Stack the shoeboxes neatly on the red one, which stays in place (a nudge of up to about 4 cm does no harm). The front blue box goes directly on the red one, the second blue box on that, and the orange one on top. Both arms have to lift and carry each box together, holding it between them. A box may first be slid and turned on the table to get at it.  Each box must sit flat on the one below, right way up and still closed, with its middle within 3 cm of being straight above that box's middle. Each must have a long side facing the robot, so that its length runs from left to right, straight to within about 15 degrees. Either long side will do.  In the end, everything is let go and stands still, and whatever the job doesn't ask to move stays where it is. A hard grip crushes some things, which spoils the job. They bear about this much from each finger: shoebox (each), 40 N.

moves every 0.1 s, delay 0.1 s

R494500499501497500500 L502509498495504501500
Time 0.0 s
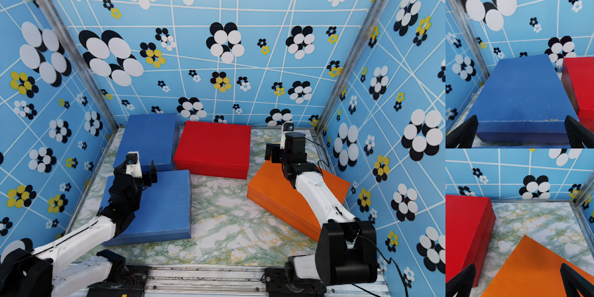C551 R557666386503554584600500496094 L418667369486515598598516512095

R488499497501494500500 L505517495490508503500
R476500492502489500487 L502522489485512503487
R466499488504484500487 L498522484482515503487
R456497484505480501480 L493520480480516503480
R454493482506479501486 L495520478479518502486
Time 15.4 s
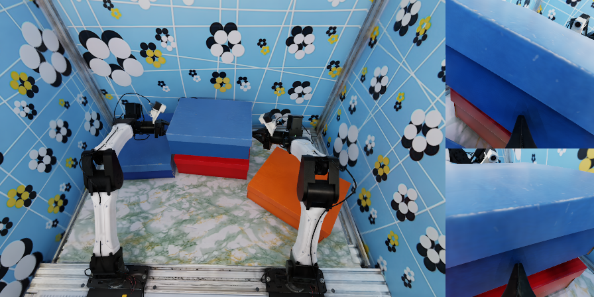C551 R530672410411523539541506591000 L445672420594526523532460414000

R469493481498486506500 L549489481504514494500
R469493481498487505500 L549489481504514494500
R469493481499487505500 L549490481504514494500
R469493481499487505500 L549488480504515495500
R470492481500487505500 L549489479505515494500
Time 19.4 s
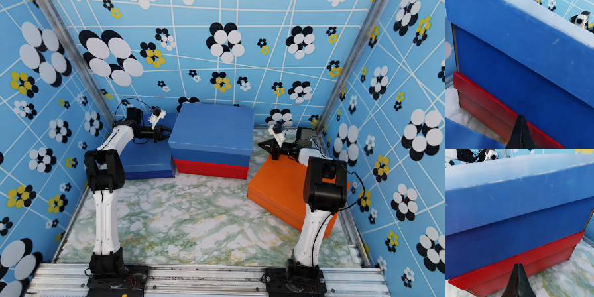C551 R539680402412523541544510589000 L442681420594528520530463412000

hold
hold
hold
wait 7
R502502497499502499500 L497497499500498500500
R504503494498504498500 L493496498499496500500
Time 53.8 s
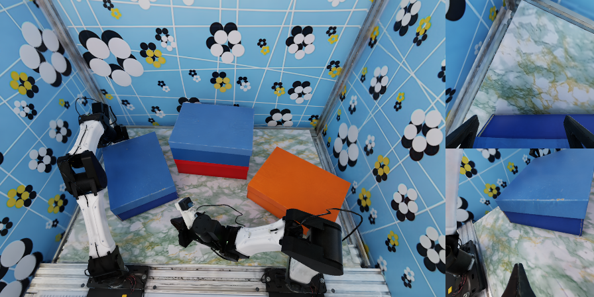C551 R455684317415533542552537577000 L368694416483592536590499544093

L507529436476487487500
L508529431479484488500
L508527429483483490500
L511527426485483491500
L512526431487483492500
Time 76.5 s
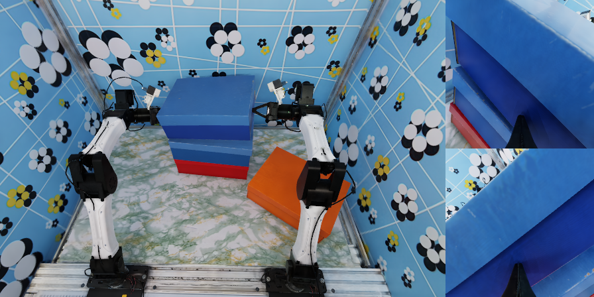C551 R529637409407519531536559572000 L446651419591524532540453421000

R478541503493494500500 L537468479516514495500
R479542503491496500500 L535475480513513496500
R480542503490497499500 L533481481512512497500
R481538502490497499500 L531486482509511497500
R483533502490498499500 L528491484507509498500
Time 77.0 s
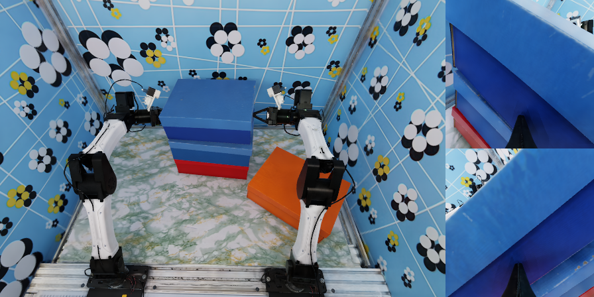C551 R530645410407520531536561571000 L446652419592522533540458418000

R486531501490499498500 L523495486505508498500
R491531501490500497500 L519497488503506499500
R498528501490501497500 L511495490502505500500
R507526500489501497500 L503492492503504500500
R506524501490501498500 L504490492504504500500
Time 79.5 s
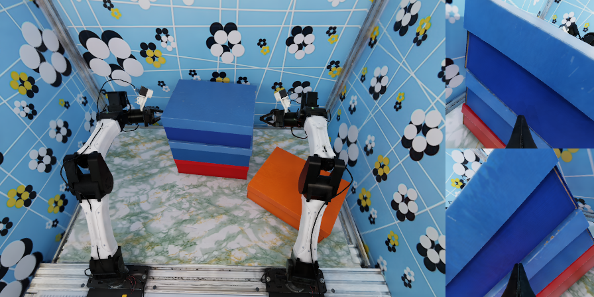C551 R539651412409525532541567562000 L440650418592520533538461416000

R499497501 L500504500
R499497500 L500504500
L500504500
L500504500
L500504500
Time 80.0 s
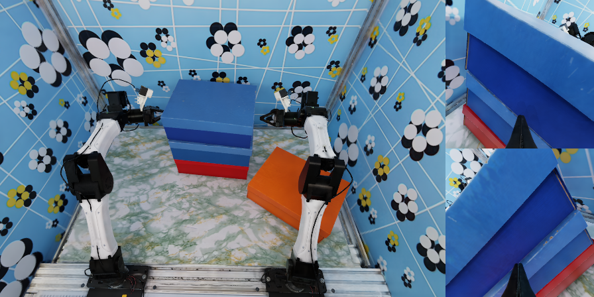C551 R539651412409526533541566563000 L440650419592520533539462416000

L500504500
L500503500
L501503499
L501503499
L501502499
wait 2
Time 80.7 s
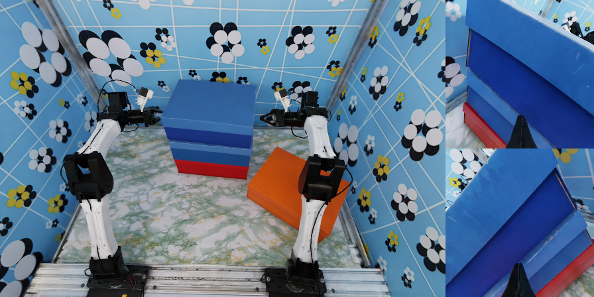C551 R539651412409526533542565563000 L440651419592521534539461417000

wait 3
R503503501498503498500 L499501492502503501500
R506507501496505496500 L497503484504505503500
R510512501493508494500 L493505470506507504500
R513511499491510493500 L488503459507508505500
R512506498493509493500 L488496461506507504500
R516501496493511492500 L485482457512508505500
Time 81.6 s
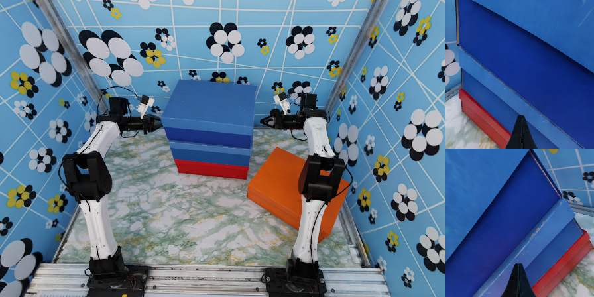C551 R540657413412532535548567556000 L438659413592526529538463415000

R519499494492512491500 L485476453516509505500
R521501492491513491500 L485477449517510505500
R524505492489515489500 L487480450519509507500
R526510491487517488500 L491484451521508508500
R529513491485519487514 L507487453517504506500
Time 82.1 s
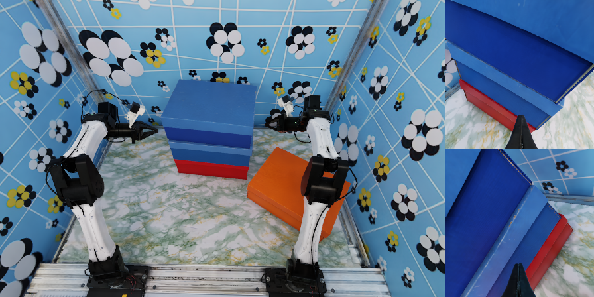C551 R546661412421545542561566543000 L431658399591531526533480408000

R531514490484520486507 L519487457513501504500
R530511490485519486513 L529486465510499502500
R528510490487517487507 L534485475508498500500
R525509489488516489507 L536487479505497499500
R519504490491512492500 L523488489504496499500
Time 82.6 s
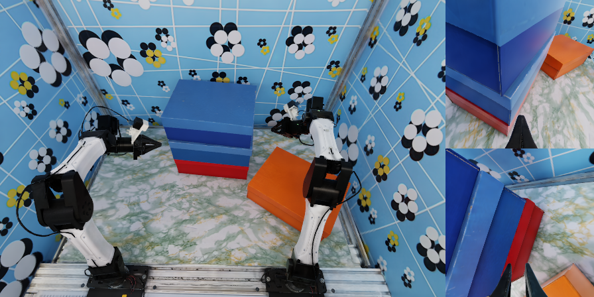C551 R555668411438564546577561519015 L439659381591532526531488406000

R518502490492512492520 L522487490505496499500
R519501491492512492520 L525487488506496498500
R520502490491512491510 L531491480505497498500
R516499490493510493500 L526486485506498498500
R518499490493511492524 L524485487507497498500
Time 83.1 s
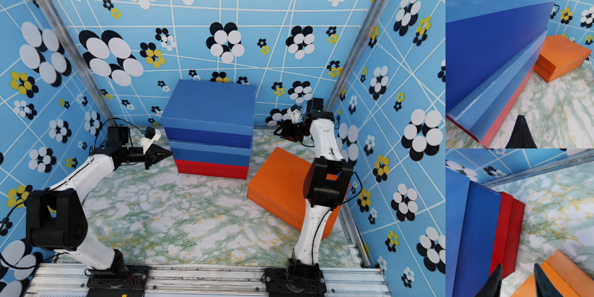C551 R560673409450574545584554504035 L451661372591532527532487406000

R521500491492513491524 L525488486506496498500
R522501491491514491513 L528492481505496498500
R522501491491514490520 L533490479505497498500
R522500492492514490520 L532488481507496497500
R522501492492513490510 L533489482507496497500
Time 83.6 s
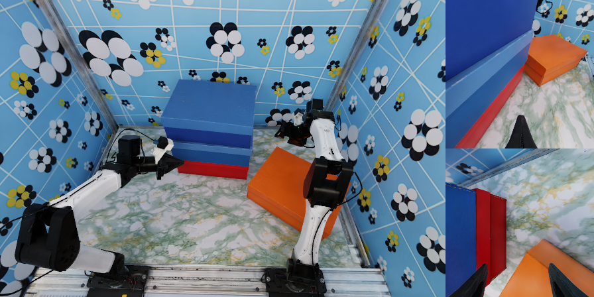C551 R565677407463583542588546489072 L463663363591532527532488406000

R517500493494510492500 L522488490506496497500
R518502493493511492513 L523488492507496496500
R519505493492512491513 L526490492508497496500
R521507493490514490507 L533493486508499496500
R517507494492511492500 L526489490508499496500
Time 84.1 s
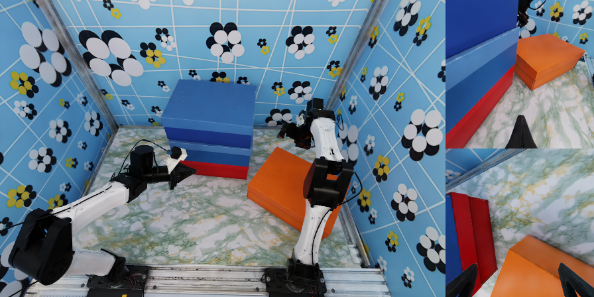C551 R571678405476589539590536476090 L475667355591532527532490406000

R517512494490511492500 L525489495508499495500
R518517492488512492500 L528494497508499495500
R520519493487513491500 L535500494507501495500
R516516492489511493500 L529500494506501495500
R515515491490511492500 L527500497506501495500
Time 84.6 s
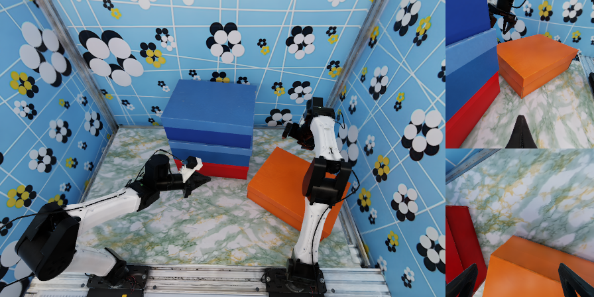C551 R577680404488593534589525463090 L488670349592530524526494404000

R515514490490511492500 L530498497507501494500
R516514491489511491500 L536501495507502495500
R513513493490509493500 L530498495506502495500
R513514493490510492500 L529496497506501494500
R513514491489510492500 L532494498507501494500
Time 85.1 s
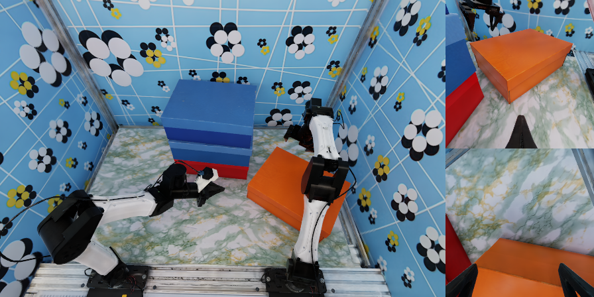C551 R581684403498596526587515452090 L500678344594530518521496402000

R514514491489511491500 L536497497506502494500
R512513491490509492500 L531492498506502494500
R510513491491508493500 L526488501506501493500
R508510492492507494500 L522485502506500493500
R507508494493506495500 L522487502505501494500
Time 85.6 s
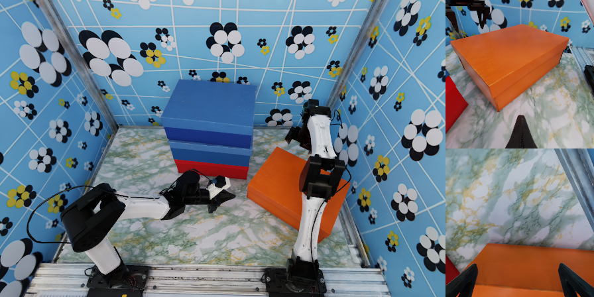C551 R585687402507598518582504444090 L510684340594530515516498401000

R506508495494505495500 L520488500504501494500
R505508494494504496500 L518488501504501494500
R504508493494504497500 L513486503504500494500
R503507496495503497500 L511485503503500495500
R502507497496502497500 L510485502503500495500
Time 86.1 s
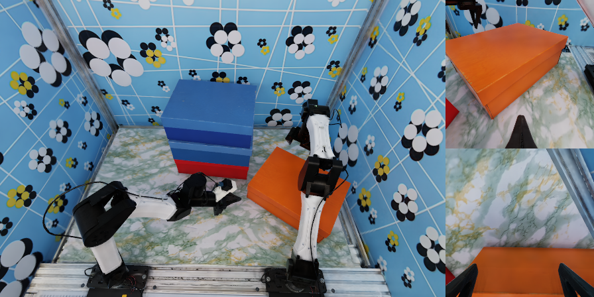C551 R586688402510598516581502441090 L515687338594530512514498401000

R502507498497502497500 L511486501503501495500
R502507499497501498500 L511490500502501496500
R502507500497501498500 L511491500502501496500
R502507500497501498500 L510488501502501496500
R501507497497502498500 L508485502502500495500
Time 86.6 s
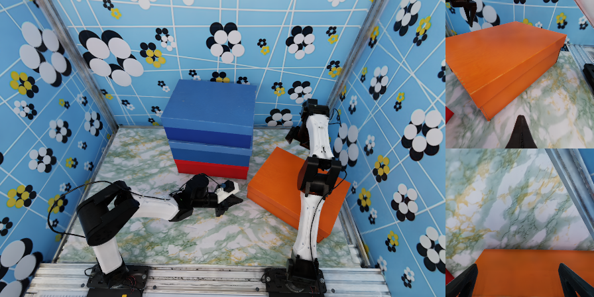C551 R586688404510598517581502441090 L516688337594531511512498401000

R501506495496502498500 L507484503503500495500
R501506495496501498500 L506485503502500495500
R501505495497501498500 L506485503502500495500
R501505496497501498500 L506484503502500495500
R501505497497501499500 L505486503502500496500
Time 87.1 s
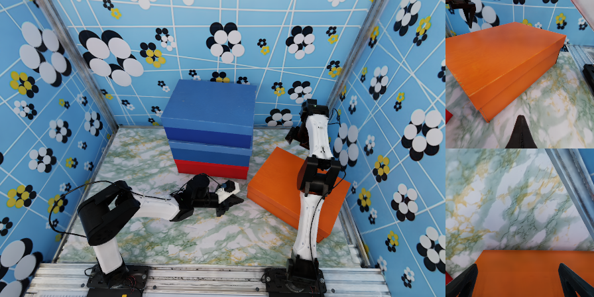C551 R587688403511598516581501441090 L517688338595530511512498401000

R501504497 L504490501502500497500
R501503499 L502494500
L501498500
R500497500 L500499501
R500497501
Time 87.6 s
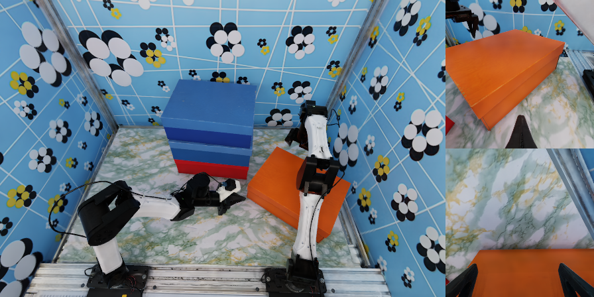C551 R587690402512598513580498441090 L518685338596527511512499401000

hold
hold
hold
hold
hold
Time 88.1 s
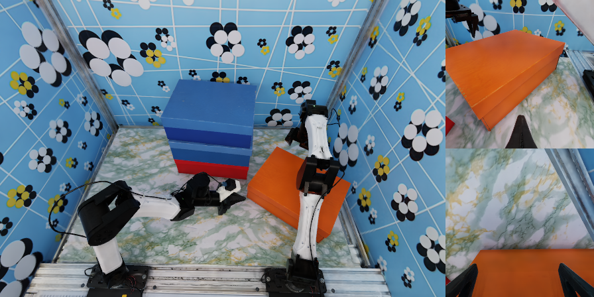C551 R587689403512598513580498441090 L518685338596527511512500401000

R501503506503500499500
R502505511505500499500
R502514512506500499500
R502516511506500499500
R499514505506500499500
R497503503507500499500
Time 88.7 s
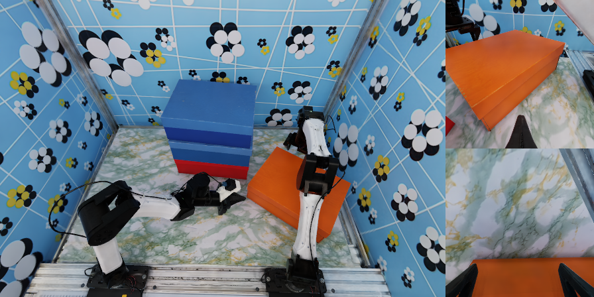C551 R587700403511599510580497441090 L518685338596527511512500401000

R489491495508497499500
R481484489507494500500
R471482480506490500500
R465483477504487501500
R468486479503487501500
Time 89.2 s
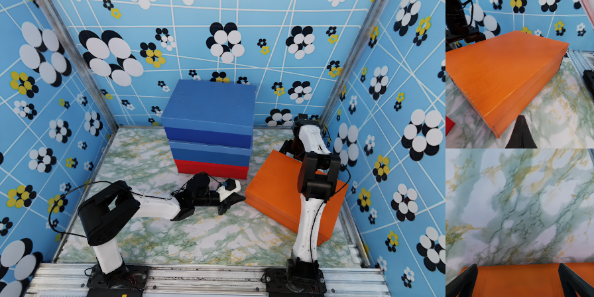C551 R581704397511599512583497444090 L518685338596527511512500401000

R469487478503486501500
R469490473503485501500
R473491474502486501500
R471490472502485502500
R471490471503485502500
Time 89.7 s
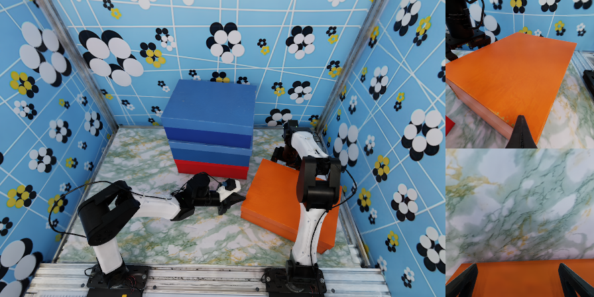C551 R570703387509599513590497457090 L518685338596527511512500401000

R474491472503486502500
R471490469502485501500
R469491469502485501500
R476492475502488501500
R479491476500490501500
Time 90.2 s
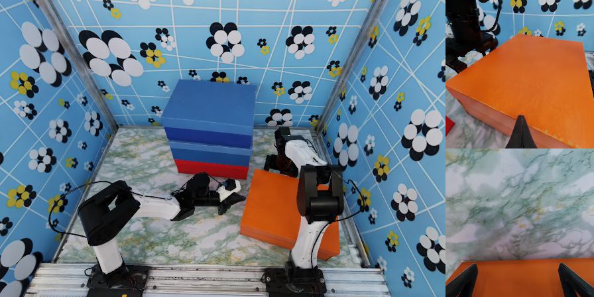C551 R558701376507599515596497473090 L518685338596527511512500401000

R484491477498491501500
R489484480497493501500
R493476484497495501500
R497464489498497501500
R498452494
